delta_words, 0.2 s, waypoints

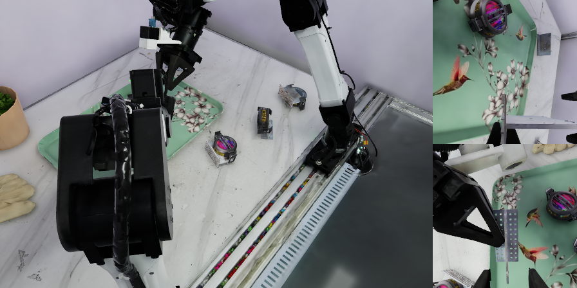R -118 487 628, -40 58 -71, -74 26 62, 33. L -133 530 567, -9 61 79, 26 -75 61, 2. Camera 648, 1 75 66, 100 -1 0

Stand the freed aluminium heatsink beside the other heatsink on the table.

R left 8 down 13 near 19 tipaway 1 tipleft 1 close 1 L tipaway 1 close 2
